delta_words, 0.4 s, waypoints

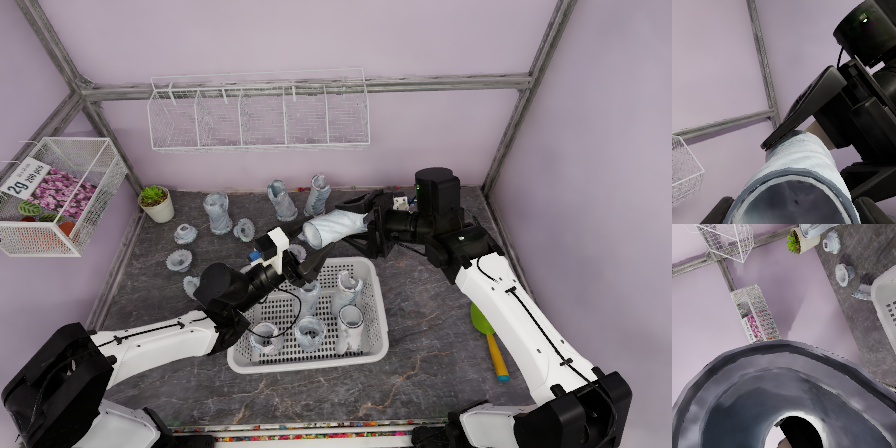R 12 517 436, -88 30 36, 14 91 -40, 58. L -37 520 408, 78 -37 50, 59 20 -78, 59. Camera 876, -1 77 64, 100 1 0

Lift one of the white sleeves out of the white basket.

R left 1 down 1 away 1 tipaway 0 close 41 L right 2 down 1 near 1 tipaway 0 close 41
